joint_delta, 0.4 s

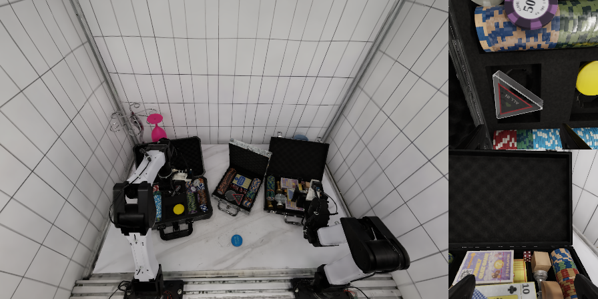R joints 2 90 13 65 15 1, 364 -337 109, 95 -24 -21, -23 -97 4, 93. L joints -1 116 98 -72 0 80, 387 299 104, 2 0 -100, -99 -16 -2, 70. Camera -100 76 877, 68 -3 -73, -2 -100 2

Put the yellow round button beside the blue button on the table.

L472420395516499262501
